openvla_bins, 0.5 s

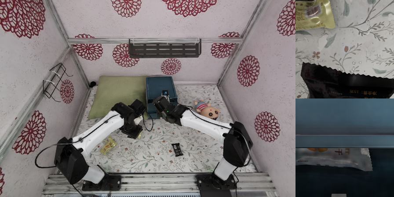R 99 58 853, -3 -14 99, 100 -5 2, 41. L -78 197 763, 9 59 80, 87 34 -35, 40. Camera 885, -1 -64 -77

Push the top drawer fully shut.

129 115 140 128 132 127 111 128 128 128 128 128 128 103
